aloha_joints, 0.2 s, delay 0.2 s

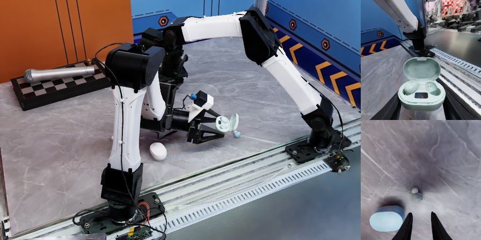R joints 41 137 121 -64 10 42, 401 8 53, 25 -2 -97, -3 -100 1, 27. L joints -43 109 33 45 73 40, 133 -35 76, -46 -87 -15, -86 48 -16, 58. Camera -623 446 790, 71 -34 -61, -42 -91 0
[-0.744, 1.908, 0.576, 0.778, 1.276, 0.690, 0.63, 0.719, 2.395, 2.109, -1.119, 0.178, 0.729, 0.30]

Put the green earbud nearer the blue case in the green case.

[-0.744, 1.908, 0.576, 0.778, 1.276, 0.690, 0.51, 0.720, 2.421, 2.115, -1.086, 0.186, 0.737, 0.30]
